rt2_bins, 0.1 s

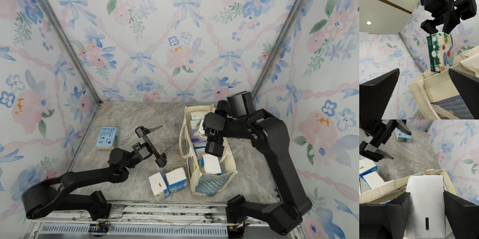R 224 -149 394, 52 50 -70, 86 -28 44, 40. L 227 8 325, 44 -81 38, -62 -59 -51, 85. Camera -126 -51 867, 63 1 -77, 3 -100 1

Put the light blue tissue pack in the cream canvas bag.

0 128 127 123 124 128 131 255 128 132 127 130 130 129 2
